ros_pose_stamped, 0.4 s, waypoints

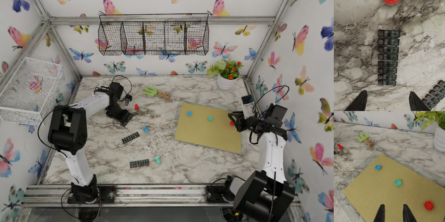R 296 -327 206, 74 44 -51, 43 -89 -14, 23. L 370 213 56, 13 -7 -99, -49 -87 0, 57. Camera -142 -29 878, 57 0 -82, 0 -100 0
right_pose: {position: {x: 0.2963, y: -0.3272, z: 0.2057}, orientation: {x: -0.854, y: -0.162, z: -0.465, w: 0.169}}
right_gripper: {position: 0.0227}
left_pose: {position: {x: 0.3697, y: 0.2134, z: 0.0559}, orientation: {x: 0.965, y: -0.253, z: 0.073, w: 0.020}}
left_gripper: {position: 0.0567}

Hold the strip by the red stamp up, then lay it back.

right_gripper: {position: 0.0222}
left_pose: {position: {x: 0.3818, y: 0.2101, z: 0.0313}, orientation: {x: 0.961, y: -0.264, z: 0.085, w: 0.019}}
left_gripper: {position: 0.0556}
